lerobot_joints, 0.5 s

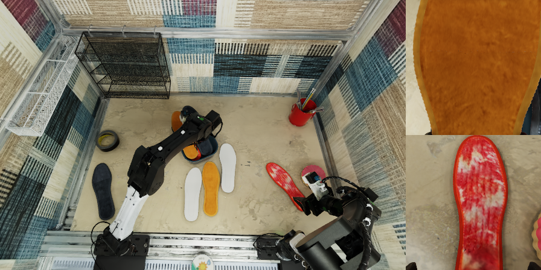R joints -55 75 39 -54 -40 -89, 193 -393 84, 52 37 -77, 55 -83 -2, 82. L joints -38 137 122 -73 -33 -63, 431 85 83, 35 41 -84, 47 -85 -22, 62. Camera -19 -8 910, 49 2 -87, 2 -100 -1
{"right_j1.pos": -54.8, "right_j2.pos": 74.7, "right_j3.pos": 38.8, "right_j4.pos": -54.4, "right_j5.pos": -40.0, "right_j6.pos": -89.1, "right_grip.pos": 89, "left_j1.pos": -38.2, "left_j2.pos": 137.4, "left_j3.pos": 122.4, "left_j4.pos": -72.8, "left_j5.pos": -32.9, "left_j6.pos": -62.9, "left_grip.pos": 68}

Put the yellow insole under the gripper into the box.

{"right_j1.pos": -49.4, "right_j2.pos": 81.6, "right_j3.pos": 30.5, "right_j4.pos": -32.4, "right_j5.pos": -40.0, "right_j6.pos": -80.5, "right_grip.pos": 91, "left_j1.pos": -38.0, "left_j2.pos": 136.8, "left_j3.pos": 117.8, "left_j4.pos": -65.9, "left_j5.pos": -32.3, "left_j6.pos": -62.1, "left_grip.pos": 60}
